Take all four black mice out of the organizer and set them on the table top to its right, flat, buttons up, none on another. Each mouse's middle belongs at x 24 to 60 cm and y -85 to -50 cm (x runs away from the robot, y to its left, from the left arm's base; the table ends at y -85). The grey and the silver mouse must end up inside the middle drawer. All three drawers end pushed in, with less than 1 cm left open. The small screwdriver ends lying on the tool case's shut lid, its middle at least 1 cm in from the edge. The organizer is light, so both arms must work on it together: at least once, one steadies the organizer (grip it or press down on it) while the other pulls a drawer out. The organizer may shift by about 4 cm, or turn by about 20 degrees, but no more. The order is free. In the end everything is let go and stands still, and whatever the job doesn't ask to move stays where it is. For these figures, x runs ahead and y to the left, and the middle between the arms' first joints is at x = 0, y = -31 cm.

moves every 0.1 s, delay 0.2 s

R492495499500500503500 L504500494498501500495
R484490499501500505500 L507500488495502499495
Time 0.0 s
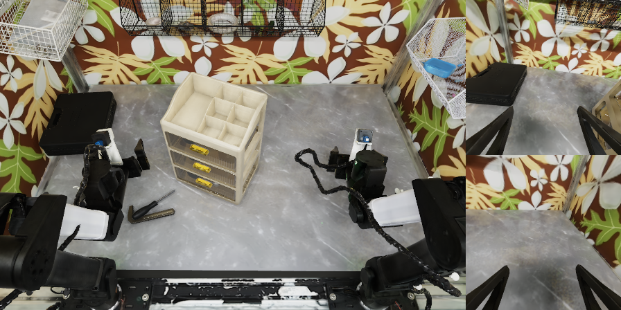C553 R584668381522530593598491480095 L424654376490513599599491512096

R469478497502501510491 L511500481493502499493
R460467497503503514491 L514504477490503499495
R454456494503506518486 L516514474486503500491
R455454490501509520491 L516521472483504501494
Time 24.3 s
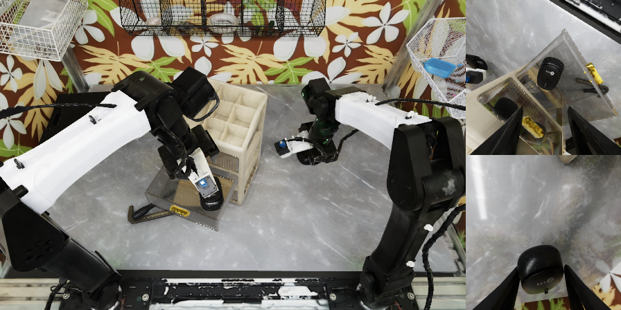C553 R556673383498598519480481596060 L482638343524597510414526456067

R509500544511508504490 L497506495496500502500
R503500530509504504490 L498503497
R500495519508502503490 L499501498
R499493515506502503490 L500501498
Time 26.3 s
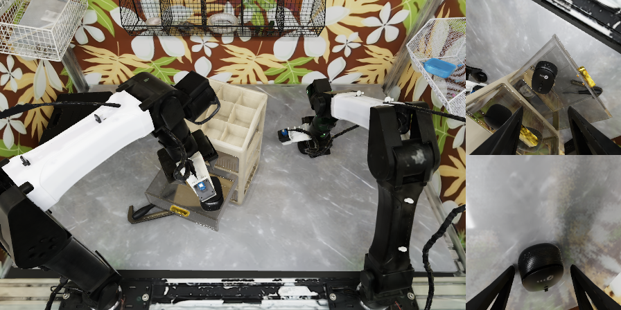C553 R561687400498597524493476597079 L481640341521598505413521456068

R498490508505500501500
R498491509505500501500
R499491507504500501500
R499491507504500501500
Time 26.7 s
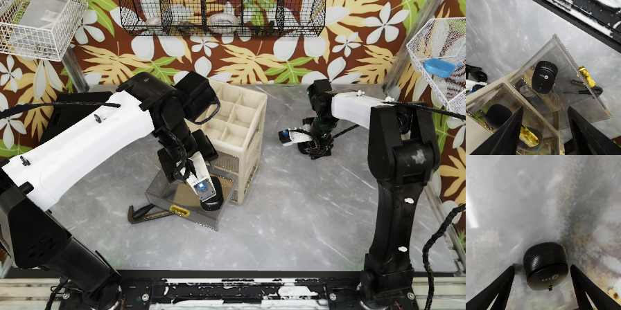C553 R561687399498598522493478597079 L481640341521598505413521456068

R499492506504500501500
R499494504503500501500
R500494503
R500495501
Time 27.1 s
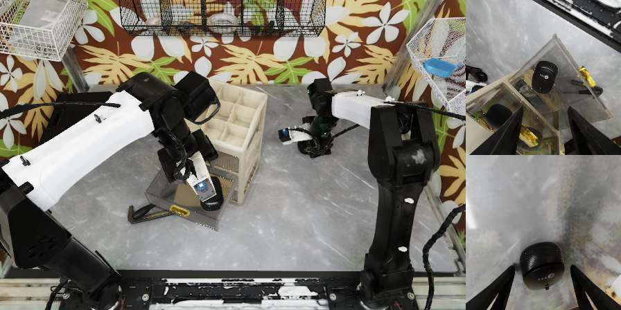C553 R561686400498597524494476597079 L481640341521598505413521456068

R501497500
hold
hold
R500502499
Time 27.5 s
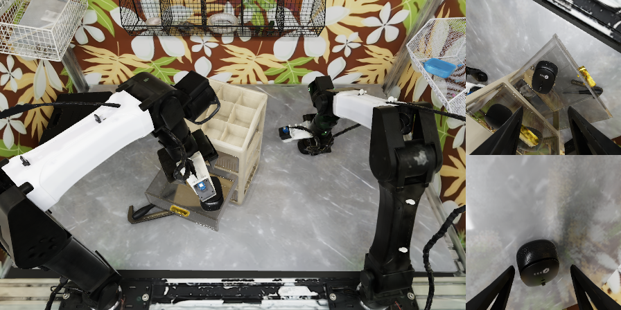C553 R561685401497597526494474596079 L481640341521598506413521456068

R500502499
R500502499
R500502499
R500502499
R500502499
R500502499
R500502499 L504511498501503500500
R500502499 L509522496501507500500
L514532494502511499500
L519533496503513498500
R500502499 L517523499504511497500
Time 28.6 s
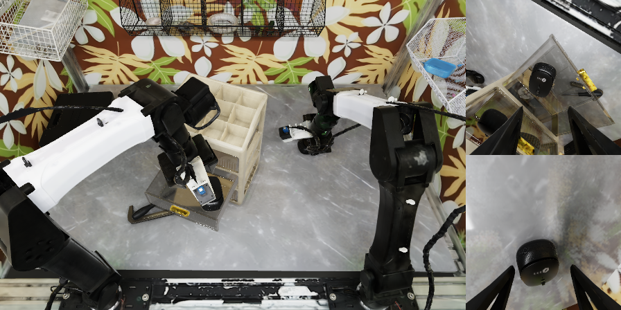C553 R561685401497597526494474596079 L480645339520598504412520457068

L516517502504508496500
L514516502504506497500
L511513500502505498500
L510512500502504498500
